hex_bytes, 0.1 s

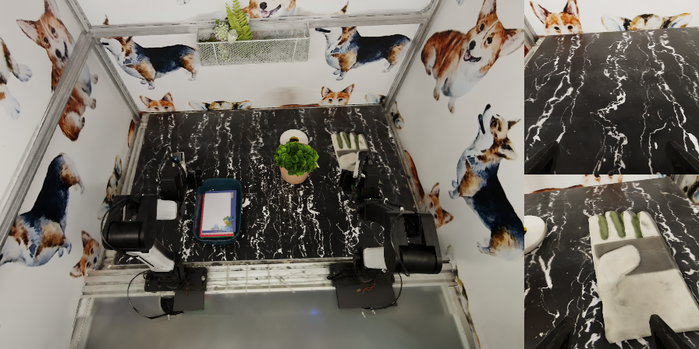R 313 899 545, 4 54 84, 100 5 -8, 67. L -318 903 573, -6 44 90, 100 6 4, 93. Camera 983, -2 86 52, 100 3 0

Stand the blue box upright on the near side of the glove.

7ED7996AC7AE7AC810493800800800800800800000
